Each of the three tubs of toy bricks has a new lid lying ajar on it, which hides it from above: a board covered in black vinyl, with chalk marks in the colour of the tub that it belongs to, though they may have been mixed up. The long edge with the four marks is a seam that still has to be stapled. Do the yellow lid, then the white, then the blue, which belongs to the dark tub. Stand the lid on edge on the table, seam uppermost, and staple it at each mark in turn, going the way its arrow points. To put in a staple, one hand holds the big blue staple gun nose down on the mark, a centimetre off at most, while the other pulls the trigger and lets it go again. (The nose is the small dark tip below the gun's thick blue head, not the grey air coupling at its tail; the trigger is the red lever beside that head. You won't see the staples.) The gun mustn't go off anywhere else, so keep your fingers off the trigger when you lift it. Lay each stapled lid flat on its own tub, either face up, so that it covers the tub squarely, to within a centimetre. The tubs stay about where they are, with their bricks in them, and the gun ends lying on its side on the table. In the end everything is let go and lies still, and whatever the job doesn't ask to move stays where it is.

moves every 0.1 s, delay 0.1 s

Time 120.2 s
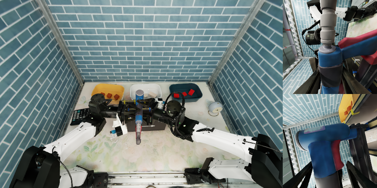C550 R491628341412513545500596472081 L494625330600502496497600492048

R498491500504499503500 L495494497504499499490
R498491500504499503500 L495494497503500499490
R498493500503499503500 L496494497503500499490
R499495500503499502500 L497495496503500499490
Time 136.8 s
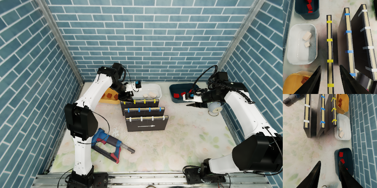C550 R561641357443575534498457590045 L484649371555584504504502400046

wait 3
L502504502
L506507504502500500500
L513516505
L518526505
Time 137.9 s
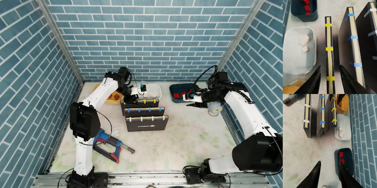C550 R561641357443575534498457590045 L492657371557582503502503400046

L509526504
L505521501499499502500
L501514501
L498510502
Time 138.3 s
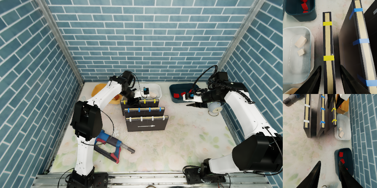C550 R561641357443575534498457590045 L496663372557582503502502400046

L497508501500499503460
L497508500500499503460
L496507500500499503475
L496507500500499503483
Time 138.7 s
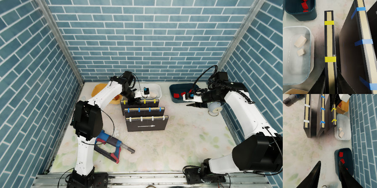C550 R561641357443575534498457590045 L496663372557582503503501400018

L496507500500500503483
L496507500500500503483
L499492500502501500490
L502477500504501497490
R491502500497502500500 L502454500507502494490
R483503499493504500500 L501431500509504492490
R459507498486505500500 L483429500510504492490
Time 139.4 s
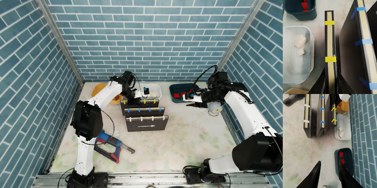C550 R560641357443575533498458591045 L496662371556583502503501400018

R440510497481506500500 L467433501511504491490
R425512496477506499500 L444453497507503492490
R421513496476507499500 L427460494505502493490
R424515497477508498500 L424459490506503492490
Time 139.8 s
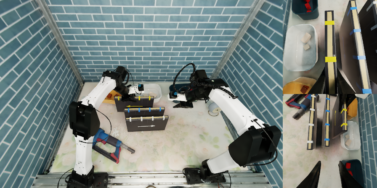C550 R538644355442580518495475597045 L484656374555583504502503400018

R427518496477507498500 L429457487507505491490
R446517497482506498500 L437453488511507489490
R463514498487505498500 L442450489513508487490
R484507498493505498500 L452432501526510483490
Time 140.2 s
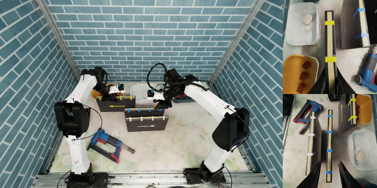C550 R514649354443582501494494600045 L455657374553584504503503400018

R495501499496505499500 L461417513538512480490
R500499500498504499500 L476412527551516485490
L487411535559518492490
L492419543562515497490
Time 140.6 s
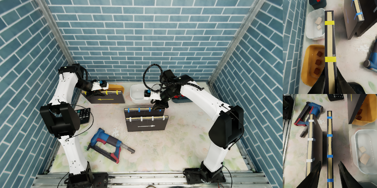C550 R512651354444583500497499600045 L437647380559578521497528404018

L493421550565511499490
L492427547561506497490
L488431546557503497490
L490434535547502496490
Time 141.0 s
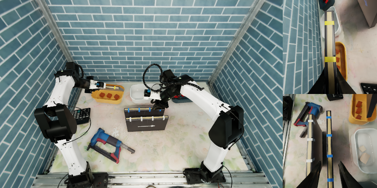C550 R512651354444583500499499600045 L433644391560566545490562422018

L495434526539503496490
L501428514533505496490
L505424507529506496490
L506423503526507497490
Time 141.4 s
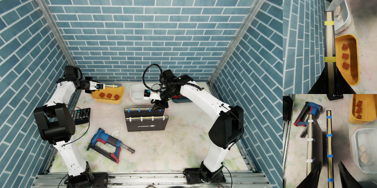C550 R512651354445583500499499600045 L430647398558558557493574433018

L506425501524506497490
L506427499523506497490
L506428499523506497490
L506431499522506497490
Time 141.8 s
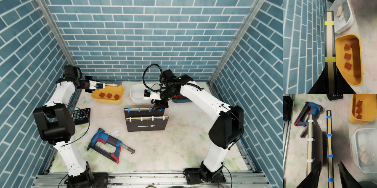C550 R512651354445583500499499600045 L430644399559555560493577436018

L506443499519506498490
L506460500513505498490
L505480501507504498490
L503497501
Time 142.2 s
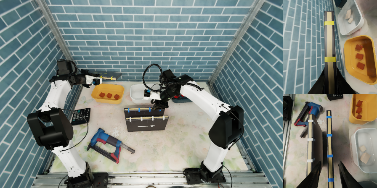C550 R512651354445583500499499600045 L431627399562542566492587451018

L501507501
L499509501
L499509501
L499509501
L499509501
L499509501
L499508501
L499508501
L499508501
R496502502501500501500 L498510504502499501490
R492505503 L498512507506499501490
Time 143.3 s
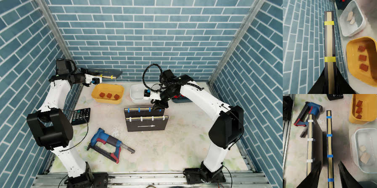C550 R512651354445583500499499600045 L432626399564540566493588453018

R485515503502499501500 L497525508512499501490
R479524504 L497530508518499501490
R478534504 L497533507522499501490
R479540504 L498526506526499501490
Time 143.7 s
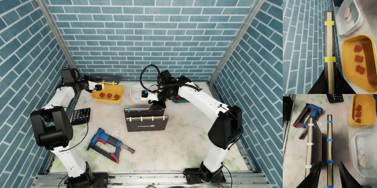C550 R507652354443582501496496600045 L431642399563539567494589454018

R482540504498501499500 L497520508529500501490
R483537504 L497522508529500500490
R488530503 L498527507523501500490
R492526501499502499500 L498530504517500500490
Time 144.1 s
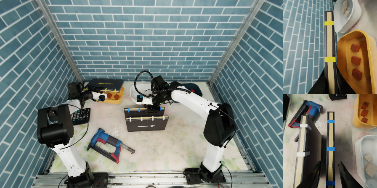C550 R501661354443582499495498600045 L432658398563527573497595467018

R496519502 L499517504512501500490
R498515502 L498504503510501501490
R500514502498502498460 L498495503507500501490
R501514501498501498460 L498494502506500501490
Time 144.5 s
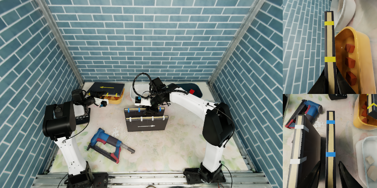C550 R499663354443582500495497600034 L432668398564522573498596473018

R501514500498501498476 L498495501505499501490
R502514501499500498483 L498497501504499501490
R502514501499500498483 L497498501504499501490
R501514501499500498483 L497498501503499501490
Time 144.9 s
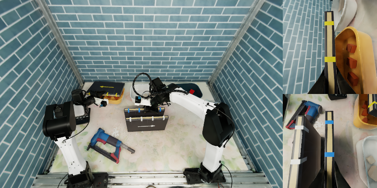C550 R499663353443582500496498600018 L432667398565520574498597475018

R498499502500500501490 L497499501503499501490
R495485502502499504490 L498500501
R495462502504498507490
R494440503506496511490
